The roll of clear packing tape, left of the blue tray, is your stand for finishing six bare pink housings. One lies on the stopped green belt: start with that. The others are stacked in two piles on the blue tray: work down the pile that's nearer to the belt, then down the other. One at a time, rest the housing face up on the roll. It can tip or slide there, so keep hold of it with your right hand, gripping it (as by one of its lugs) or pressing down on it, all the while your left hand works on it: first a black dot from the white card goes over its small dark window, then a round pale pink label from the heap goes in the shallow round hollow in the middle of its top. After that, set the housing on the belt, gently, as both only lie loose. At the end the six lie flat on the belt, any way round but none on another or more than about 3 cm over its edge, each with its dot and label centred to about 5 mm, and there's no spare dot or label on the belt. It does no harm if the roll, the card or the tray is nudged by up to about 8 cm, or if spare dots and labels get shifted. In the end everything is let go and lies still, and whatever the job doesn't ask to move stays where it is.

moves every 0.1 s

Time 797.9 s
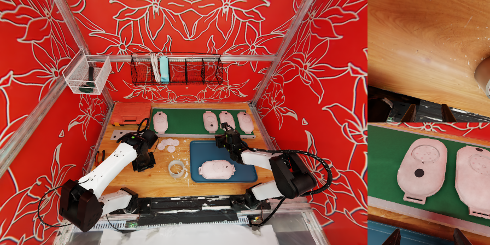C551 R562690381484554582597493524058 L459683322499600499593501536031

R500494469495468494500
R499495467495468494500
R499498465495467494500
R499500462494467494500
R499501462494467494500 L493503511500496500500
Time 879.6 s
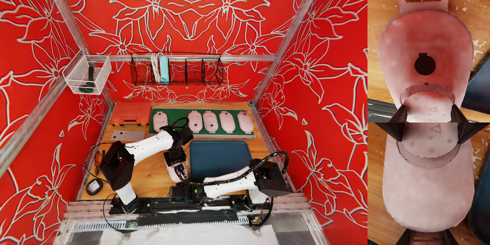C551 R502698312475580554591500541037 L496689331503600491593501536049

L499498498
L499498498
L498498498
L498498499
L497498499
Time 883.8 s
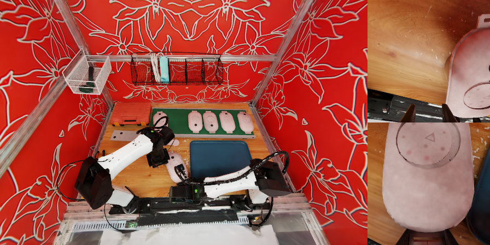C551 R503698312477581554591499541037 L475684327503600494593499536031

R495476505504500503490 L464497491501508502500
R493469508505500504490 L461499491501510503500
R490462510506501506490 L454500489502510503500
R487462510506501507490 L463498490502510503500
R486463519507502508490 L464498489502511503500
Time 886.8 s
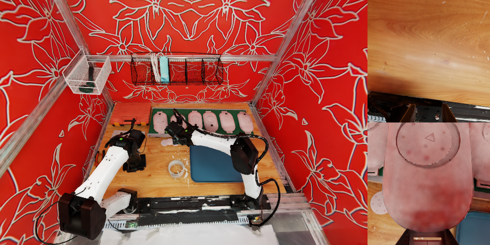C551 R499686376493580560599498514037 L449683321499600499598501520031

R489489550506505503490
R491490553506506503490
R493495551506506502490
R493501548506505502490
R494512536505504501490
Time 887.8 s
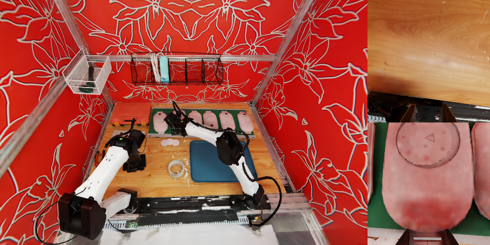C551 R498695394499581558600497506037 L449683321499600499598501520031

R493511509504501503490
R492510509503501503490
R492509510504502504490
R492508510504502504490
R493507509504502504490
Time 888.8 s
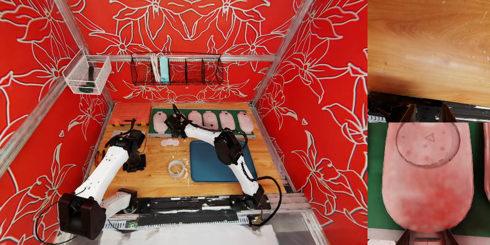C551 R498700393499583555600497507037 L449683321499600499598501520031

R494504510505502503490
R494505510504502503490
R494504510504501502490
R495504509504501502490
R496502507503501501490
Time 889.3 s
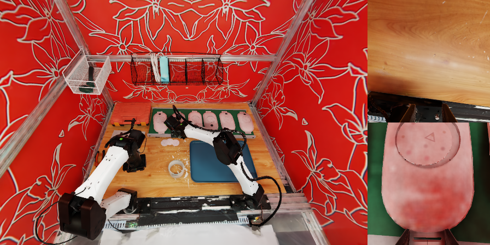C551 R497701394498582557600499505037 L449683321499600499598501520031

R497500505
R498499504
R498499504
R498499504
R498499504
R499499504
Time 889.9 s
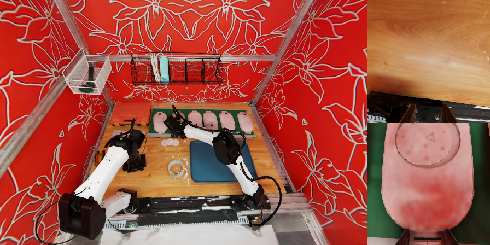C551 R496701394498582557600499505037 L449683321499600499598501520031

R499499503
R499499502
R499499502
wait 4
R500498500501500501514
R500497500
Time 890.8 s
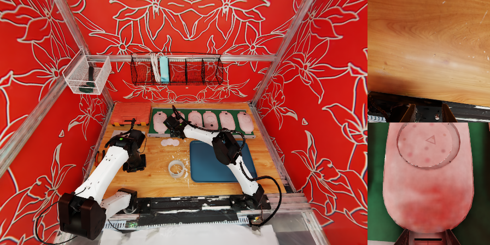C551 R495701396497580559600500505044 L449683321499600499598501520031

R501498499500500500519
R504499495498500498509
R505501494497499498505
R506501493497499497500
R506501493497499498500
R506501493497499498500
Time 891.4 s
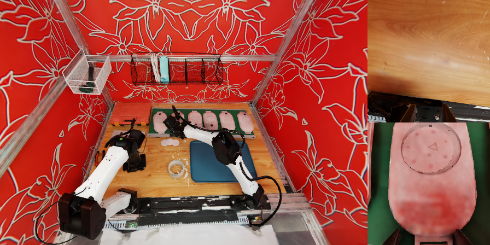C551 R494701396496579561600501505058 L449683321499600499598501520031

R506492483497499498500
R505480475497499499500
R505468471500500499500
R502456472503500500500
R497450474512500502500
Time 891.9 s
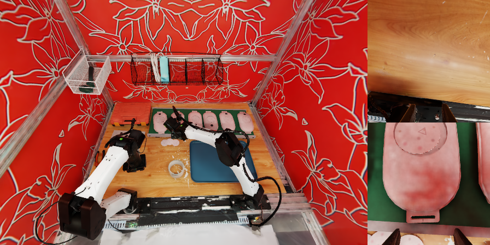C551 R497697390499580560600497505058 L449683321499600499598501520031

R497450477518500503500
R499456479523500504500
R496458485526501505500
R494464495521501506500
R492468502515501507500
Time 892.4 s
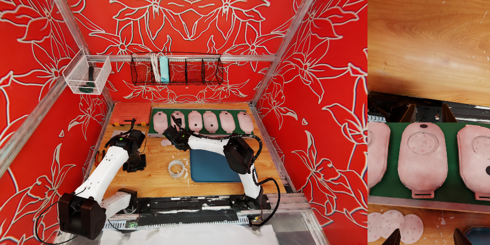C551 R498689381499567574600495506058 L449683321499600499598501520031

R493472506510501506500
R496476504507501505500
R497479502505500504500
R496480501505500504500
R497482500504499504500
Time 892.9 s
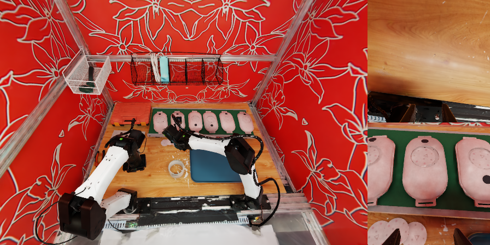C551 R497684383498563578600498504058 L449683321499600499598501520031

R497488499503499502500
R498496498
R498503498
R499505498
R499505499
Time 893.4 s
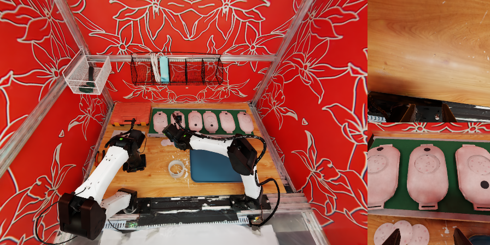C551 R497681383496561579600500505058 L449683321499600499598501520031

R500505499
R500504499
R500504500
R500504500
R500504500
R500504500
R500503500
R500504500
R500503500
R500503500
R500503500
R500503500
R500503500
R500502500
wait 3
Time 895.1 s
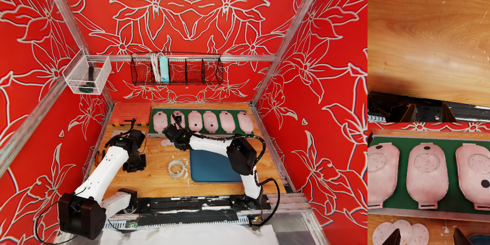C551 R497682383496561579600499505058 L449683321499600499598501520031

done
